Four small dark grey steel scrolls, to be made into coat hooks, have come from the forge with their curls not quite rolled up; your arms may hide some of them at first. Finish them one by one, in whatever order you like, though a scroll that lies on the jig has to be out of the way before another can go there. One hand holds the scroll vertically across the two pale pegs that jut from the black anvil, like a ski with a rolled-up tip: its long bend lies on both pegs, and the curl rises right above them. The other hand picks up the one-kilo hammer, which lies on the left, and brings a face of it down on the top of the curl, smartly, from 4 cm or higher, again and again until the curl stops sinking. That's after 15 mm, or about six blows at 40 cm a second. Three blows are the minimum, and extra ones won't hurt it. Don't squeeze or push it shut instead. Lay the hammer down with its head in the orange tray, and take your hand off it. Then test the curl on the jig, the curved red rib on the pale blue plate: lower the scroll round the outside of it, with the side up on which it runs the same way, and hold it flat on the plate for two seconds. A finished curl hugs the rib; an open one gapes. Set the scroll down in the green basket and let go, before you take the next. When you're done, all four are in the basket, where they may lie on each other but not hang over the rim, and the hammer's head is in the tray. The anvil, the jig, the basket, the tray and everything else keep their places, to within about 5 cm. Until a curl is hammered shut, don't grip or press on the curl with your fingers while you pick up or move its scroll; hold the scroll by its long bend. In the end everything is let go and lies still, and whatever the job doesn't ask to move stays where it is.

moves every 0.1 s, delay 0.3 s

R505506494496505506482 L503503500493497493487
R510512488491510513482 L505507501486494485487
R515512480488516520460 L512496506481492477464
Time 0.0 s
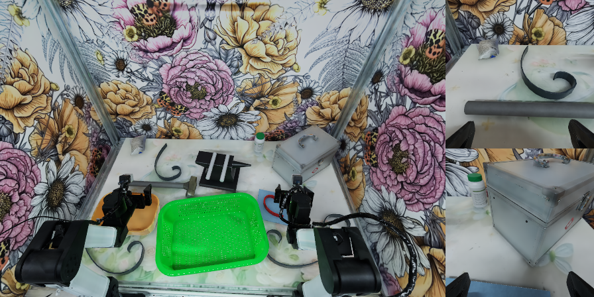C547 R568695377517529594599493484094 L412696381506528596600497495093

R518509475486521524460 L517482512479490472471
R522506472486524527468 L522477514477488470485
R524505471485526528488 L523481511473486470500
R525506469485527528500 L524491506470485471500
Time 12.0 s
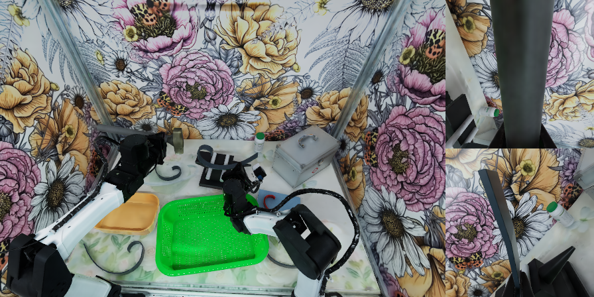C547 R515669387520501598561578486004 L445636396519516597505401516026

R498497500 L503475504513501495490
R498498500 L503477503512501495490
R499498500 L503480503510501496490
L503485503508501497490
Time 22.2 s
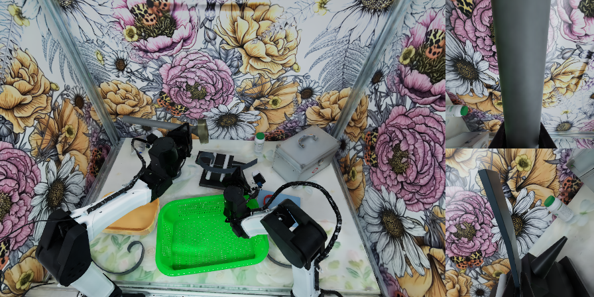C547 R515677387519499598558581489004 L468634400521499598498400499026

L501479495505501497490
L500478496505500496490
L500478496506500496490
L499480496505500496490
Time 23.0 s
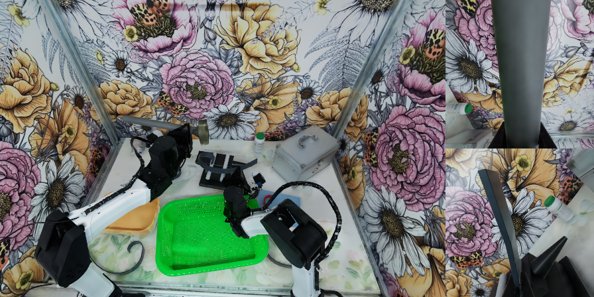C547 R515677387519499598558581489004 L468632399522500598499400500026

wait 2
L501498501
L501498501
L501498501
L501498501
L501498501
L501498501
L501498500
L495495500
L488492500502502498490
R500495500 L475493497498500500490
R501490499 L461495495494497501490
R504478495498500501497 L455503488488492504490
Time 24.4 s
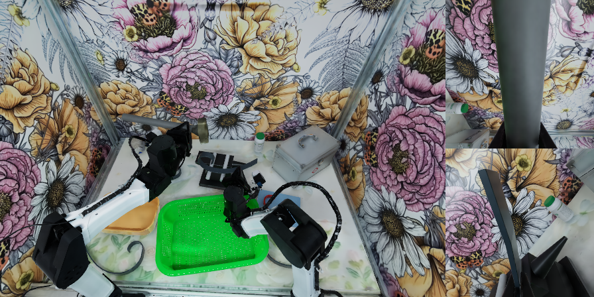C547 R515677387519499598558580489004 L468631399523499597499400499026

R508466490497499501497 L455510482483489506490
R514456482491499500497 L461523478478489508490
R518448477488499501497 L466534477473490510490
R522449474483499503497 L466540477470490511490
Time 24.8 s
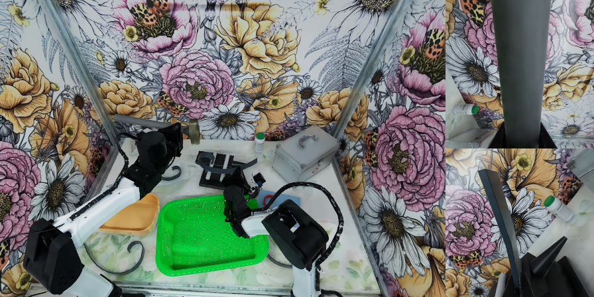C547 R515676387519503598561578486004 L457632398519511598503401510026

R524455474478500504497 L462540476469489512490
R527470475473501505497 L457538472470488512490
R533484474470502505497 L454537470470488512490
R540499471467504507497 L452538468469488512490
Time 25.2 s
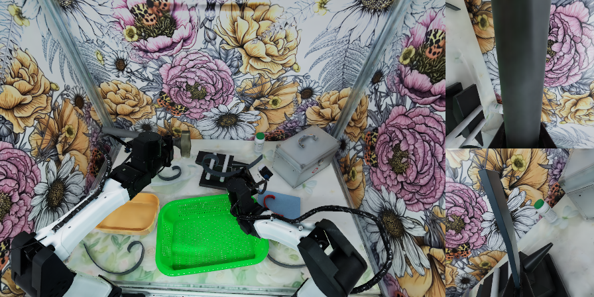C547 R521666379518521596567569472004 L450645391511540591513409539026

R542505468466505508497 L451540465467489512490
R542506468468507511497 L451545463465489513490
R541503468471508513497 L451551462463490514490
R539504470474509516497 L451558460460491514490
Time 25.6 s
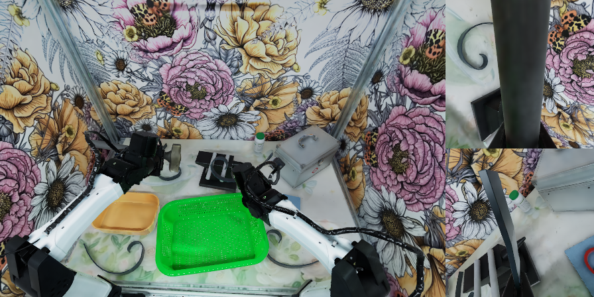C547 R532667372521554581567553448004 L439654383500564577516424563026

R537506472475510516497 L449563457456491515490
R535510475476511518497 L447563453454491515490
R532513479477512518497 L446560449453492515490
R530518482479513519497 L448557447454493514490
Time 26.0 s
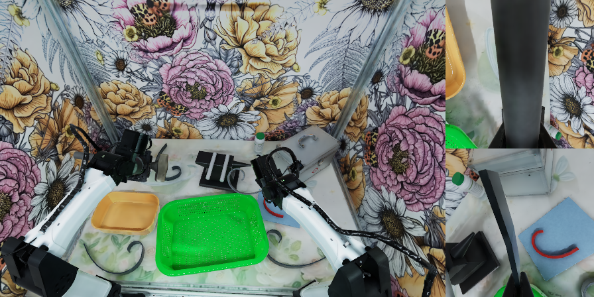C547 R547674363522580555557535426004 L426662376490581558514443581026

R528519484480513519497 L449555444454494513490
R527520488481514519497 L459555450459495512490
R527521492483514519497 L467555455464497510490
R525523500487513516497 L477551456469498509490
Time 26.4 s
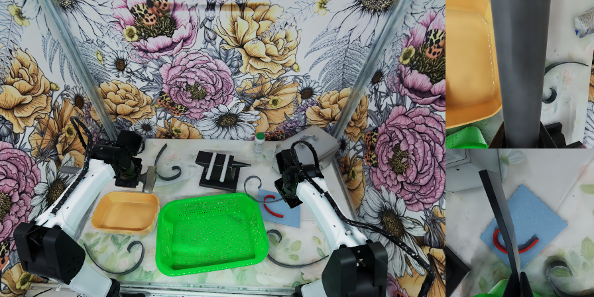C547 R561684355515595526540518410004 L413674371481592534509467594026

R522526506492512513497 L483551454471499508490
R514525509497509509497 L485542451471500508490
R508524511501506506497 L485534450471500508490
R502519505502504504497 L485528452472500508490
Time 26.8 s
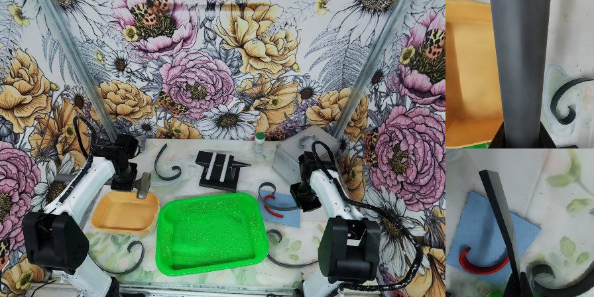C547 R573697352504600502522501402004 L408683371478594525506475597026

R498517497500503503497 L485526453472500508490
R497507497 L485527452472500508490
R498499501 L485527452471500508490
R498494504503502501497 L485527452471500508490
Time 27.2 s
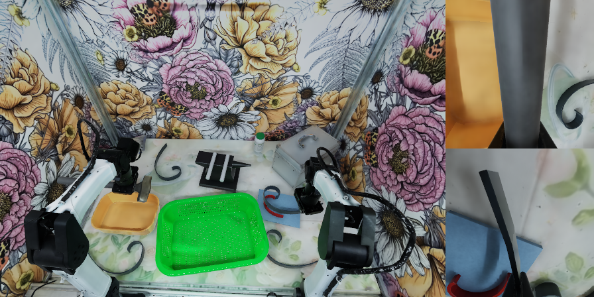C547 R575706352500600499518499402004 L408685370478594525506476597026

R498494504503502501497 L485527452472500508490
R498493503502502502497 L485524452473500508490
R498494502502502502497 L487517453475500507490
R498494502 L489507458479499506490
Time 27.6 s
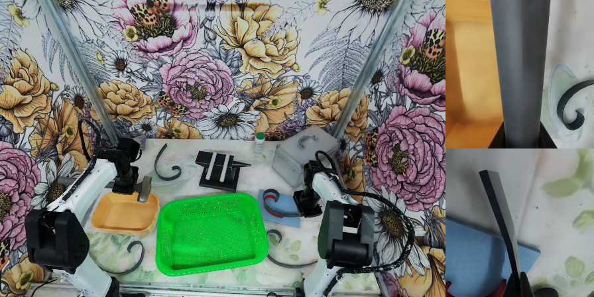C547 R575708352500600499518499402004 L408687370478595522507479598026

R499494502 L491501464483499505490
R500494502 L494500468486500504490
R500494501 L496500471487500502490
R501494501 L497500474489500501490
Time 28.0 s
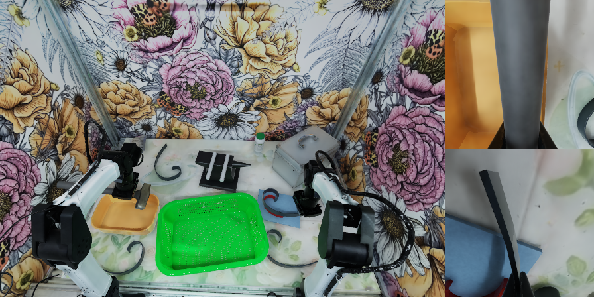C547 R574708352499600499518499402004 L405691366473596512507489599026

R501494502 L498500477490500501490
R501494502 L499500481492500501490
R500495502 L499500484493500500490
R500497501 L500499488495500500490
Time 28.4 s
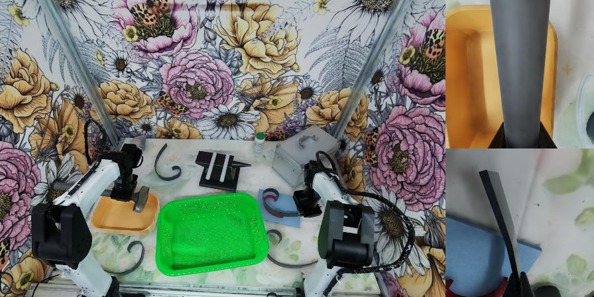C547 R574708352498600499517499401004 L405691363472596508507494600026

L500499492497500500490
L500499495
L500499497
hold
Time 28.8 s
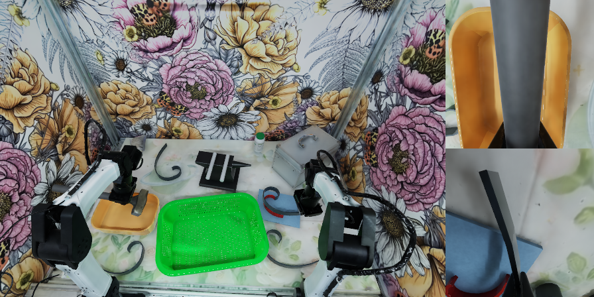C547 R574706352499600500516501401004 L404691360471596503507499600026

hold
R500502501 L500506505503501501490
R500504502 L499513512506501502490
R500507502 L499526513507502503490
R500509502 L499534514508503504490
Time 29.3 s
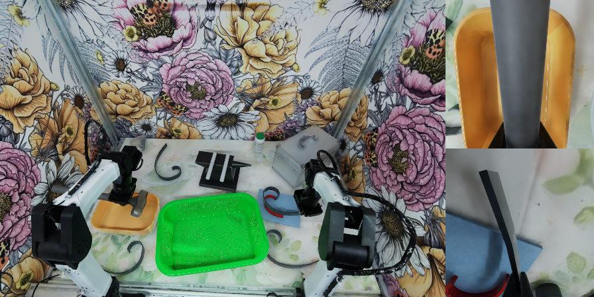C547 R574706352499600500516501401004 L404692359471596502507500600026

R500512502 L499538510506504504490
R500515500 L500537508505503503490
R500516498 L501530509504503502490
R499518495497501500497 L502525509503502502490
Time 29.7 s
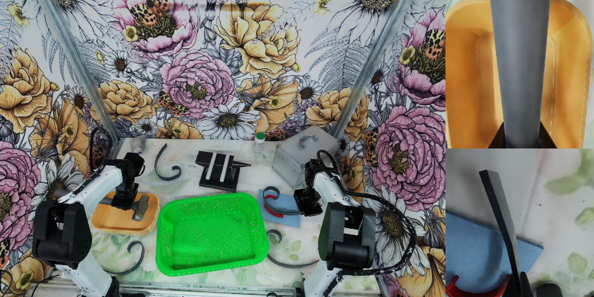C547 R575706353499600502516502401004 L403703358468595503508500600026

R499516494496501501497 L501520507501502502490
R499515494496501501497 L501519503499501502490
R499514494496500501497 L500516501
R499514494496500500497 L500513501
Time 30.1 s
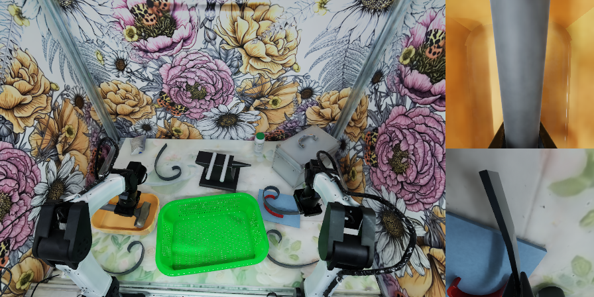C547 R575707353499600502516502401004 L403709357468595505510498600026

R499514494496500500497 L500510503
R499514494496500501497 L500509504
R499512495496500500497 L500509504
R499508497 L500507503
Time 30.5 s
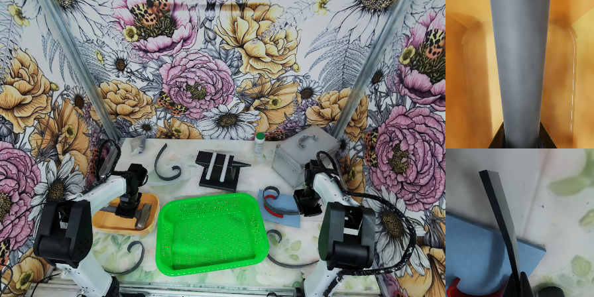C547 R575708353499600502516502401004 L403711357468595504510499600026

R500503499 L501504502
L502503502
L502503501
L502502501
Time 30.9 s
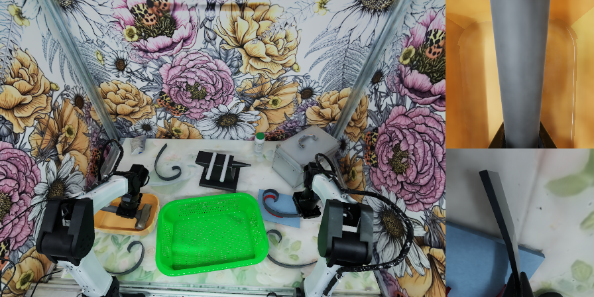C547 R574711352498600499516500401004 L402712357466594503510500599026

L502502501
L502502501
L502502501
L502502501
L502502500
L502502500
L501502500
L501502500
L501502500
L502502500499500499527
L501502500499500499527
L501502500499500499523
L500502495
L500502493497500499500
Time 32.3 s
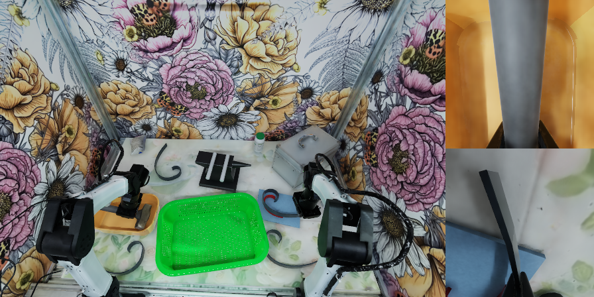C547 R574711352498600500516500401004 L403713359466594506511498599051

L500501493497500499500
L500501493
R500501500 L503496490496499499500
R500502501 L505490488496499499500
R500504501501500500497 L509477489496499498500
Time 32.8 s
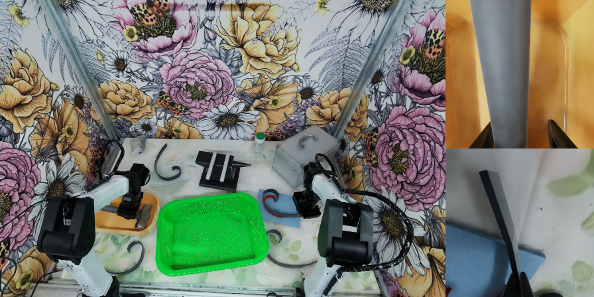C547 R574711352498600500516500401004 L403713359466594505511498599052

R501507501 L513464491497498497500
R501508502 L515451494499498496500
R501508503 L515444492500498495500
R502509507502497499497 L512449491501498496500
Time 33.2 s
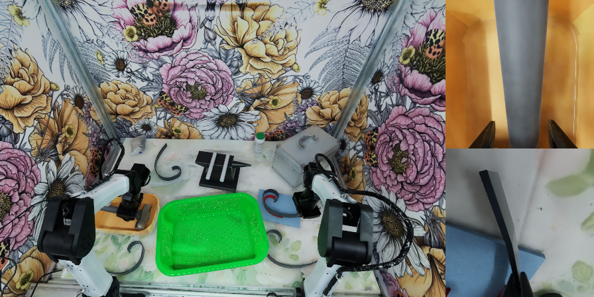C547 R574711352498600499516499401004 L405709357466594500511504599052

R503510508503495499497 L509456491501499496500
R504511509503494499497 L505473492
R505511508502492499497 L502485494500499499500
R505509506501494499497 L501491495
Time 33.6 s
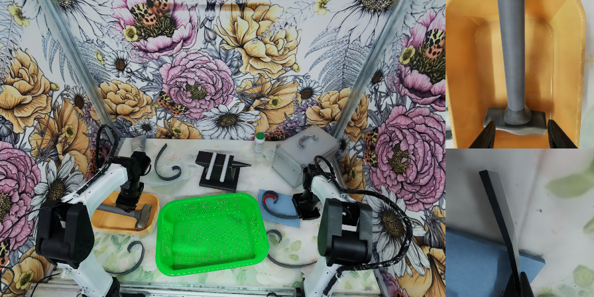C547 R574714352498600499516499401004 L409694358470595503511501599052

R505508504500495499497 L501493496
R504505503501497499497 L501493498
R503503503 L501493499503499499500
R503503503 L501493499503499499500
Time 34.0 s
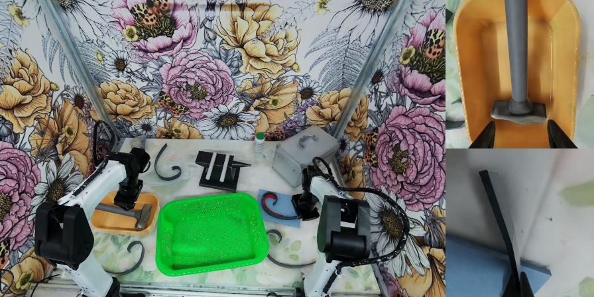C547 R575717353498600499520499402004 L409692357470595501511503599052

R503503502 L501494500503499499500
R503503502 L501495500
R503503502 L501497500
R502503500
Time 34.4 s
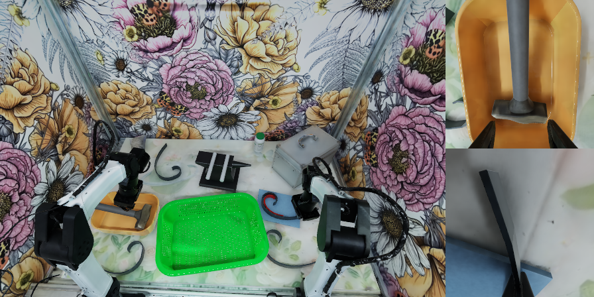C547 R575717353498600499521500402004 L409691357470595502511501599052

R502503500
R502503500
R501503500
R501503500
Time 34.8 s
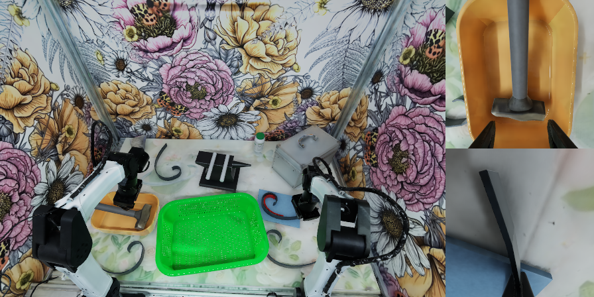C547 R575717353498600499522500402004 L409690357471596503510500599052

R501503500
R501502500
R501502500
R501502500
R501502500
R501502500
R501502500
R501502500
R501502500
R501502500
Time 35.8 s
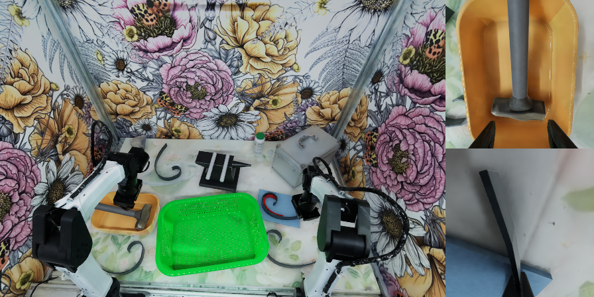C547 R575717353498600499522500402004 L409690357471596503510500599052

R501502500
R501502500
R501502500
R501502500
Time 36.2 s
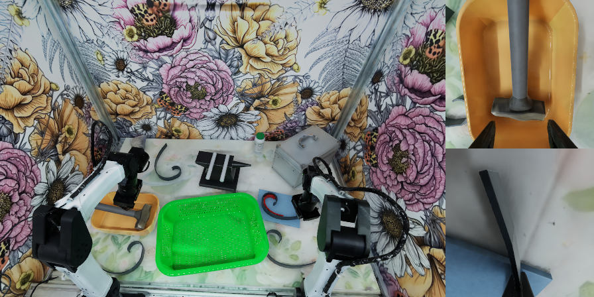C547 R575717353498600499522500402004 L409690357471596503510500599052

R501502500
R501502500
R501502500
R501502500
